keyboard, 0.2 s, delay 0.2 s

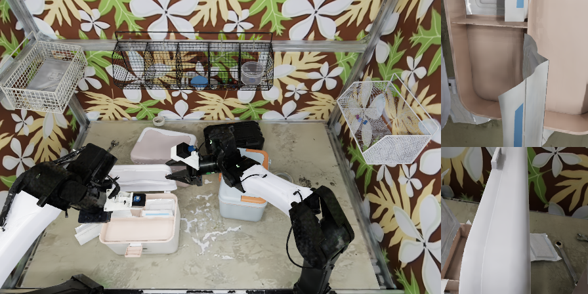R -147 629 416, -98 21 -4, -7 -14 99, 42. L -296 636 305, -2 96 27, 3 27 -96, 4. Camera 876, 0 78 63, 100 0 0

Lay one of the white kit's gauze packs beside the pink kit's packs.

R> x1 L> a32 r10 w14 i1 q12 l4 x4
